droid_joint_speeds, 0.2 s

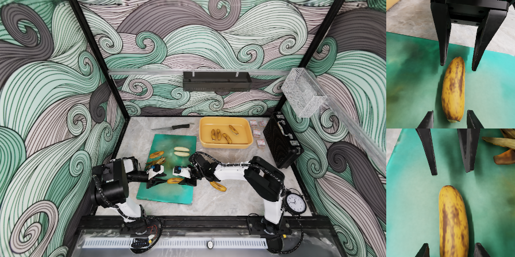R joints 55 113 62 4 -26 -25, 217 128 47, 1 75 -66, 100 0 1, 42. L joints 17 95 38 -49 60 105, 217 217 63, 12 -87 -47, -99 -15 3, 30. Camera -134 62 892, 65 0 -76, 0 -100 0

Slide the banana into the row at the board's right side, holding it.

[0.00, 0.04, -0.03, 0.08, 0.02, -0.01, 0.55, -0.04, 0.03, -0.03, 0.06, -0.01, -0.01, 0.66]
